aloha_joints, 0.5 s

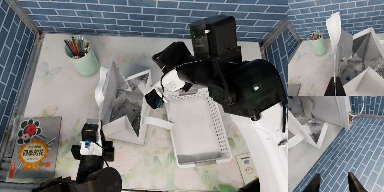R joints 31 111 136 -71 -13 -113, 397 -37 367, 49 54 -69, 34 61 71, 45. L joints -65 62 53 -34 -61 -34, 241 127 275, 94 4 -33, 1 -99 -10, 3. Camera 147 -1 796, 34 1 -94, 6 -100 1
[-1.137, 1.084, 0.918, -0.589, -1.061, -0.586, 0.03, 0.537, 1.933, 2.373, -1.233, -0.221, -1.964, 0.49]

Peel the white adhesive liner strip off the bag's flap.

[-1.097, 0.995, 0.865, -0.549, -1.009, -0.543, 0.00, 0.537, 1.933, 2.373, -1.233, -0.221, -1.964, 0.50]
